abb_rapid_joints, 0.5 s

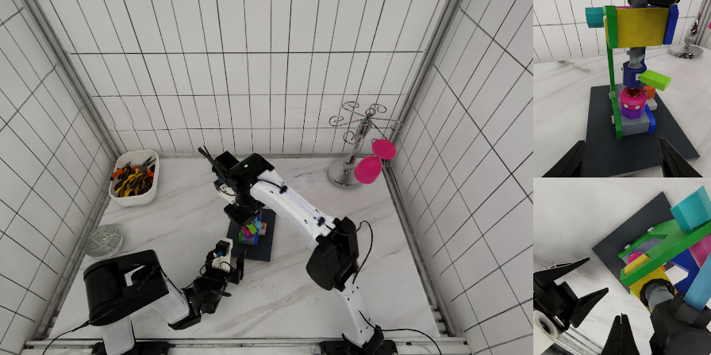R joints 44 122 127 -87 0 0, 310 2 195, 11 11 -99, 70 -71 0, 0. L joints -61 107 20 70 -43 -10, 272 41 85, 93 -29 -21, -30 -95 0, 63. Camera -126 -65 893, 65 0 -76, 0 -100 -1
T_ROB_R: MoveAbsJ [44.2,122.1,127.2,-86.7,-0.2,-0.1], vmax, fine, tool0;
T_ROB_R: g_MoveTo 0.0;
T_ROB_L: MoveAbsJ [-61.4,106.6,20.1,70.4,-43.3,-10.3], vmax, fine, tool0;
T_ROB_L: g_MoveTo 62.9;

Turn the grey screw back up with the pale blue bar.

T_ROB_R: MoveAbsJ [41.2,117.7,122.7,-87.8,-0.1,-0.3], vmax, fine, tool0;
T_ROB_L: g_MoveTo 64.0;
